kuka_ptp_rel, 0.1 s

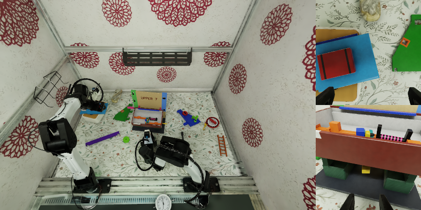R joints 66 124 39 66 62 11, 296 -3 63, 99 6 -12, 7 -100 6, 29. L joints 11 108 91 -45 13 21, 463 355 154, 49 -13 -86, -24 -97 1, 93. Camera -130 -64 879, 64 0 -77, -1 -100 0

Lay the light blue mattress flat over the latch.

R: GRIP(29.9)
L: PTP_REL {A1 0.41, A2 0.53, A3 0.22, A4 0.24, A5 -0.33, A6 -0.62}
